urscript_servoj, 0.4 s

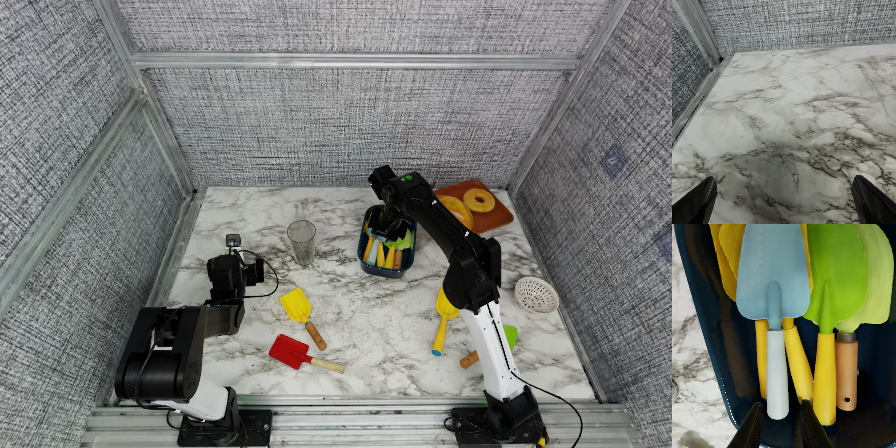R joints 26 140 137 -77 -1 46, 460 -77 104, 16 9 -98, -32 -94 -14, 25. L joints 0 88 25 39 -9 3, 394 325 95, 90 14 -42, 11 -99 -11, 91. Camera -124 66 883, 63 -1 -78, -1 -100 1
servoj([0.4540, 2.4376, 2.3951, -1.3363, -0.0186, 0.7952]) # right
rq_move(184) # right
servoj([0.0003, 1.5432, 0.4417, 0.6736, -0.1560, 0.0519]) # left
rq_move(0) # left

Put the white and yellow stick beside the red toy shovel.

servoj([0.4598, 2.5374, 2.3716, -1.2197, -0.0064, 0.7310]) # right
rq_move(187) # right
